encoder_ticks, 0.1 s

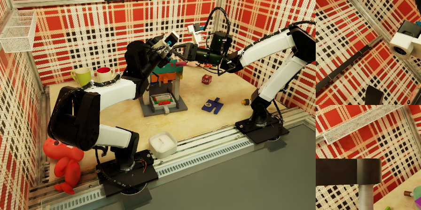R joints 48 68 34 45 -14 29, 235 14 323, 47 87 17, 82 -36 -44, 27. L joints -48 45 27 37 5 43, 197 61 376, 55 -77 32, -44 -60 -67, 39. Camera -517 394 640, 75 -32 -58, -39 -92 0
2600,2817,2431,2557,1886,2372,27,1503,2560,2360,2468,2101,2539,39

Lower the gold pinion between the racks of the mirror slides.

2600,2817,2431,2557,1886,2372,0,1477,2535,2426,2293,2060,2436,40
